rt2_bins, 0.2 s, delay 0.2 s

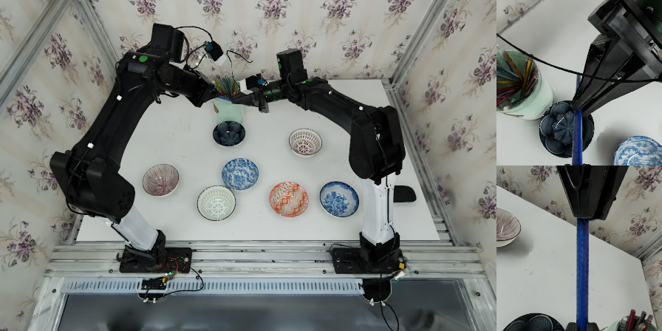R 413 74 228, -1 96 -27, 88 14 46, 5. L 378 128 289, 45 -55 -71, -77 -64 2, 5. Camera -179 29 818, 52 1 -85, 0 -100 -1

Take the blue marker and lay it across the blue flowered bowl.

0 127 127 128 128 128 128 255 128 128 128 128 128 128 255
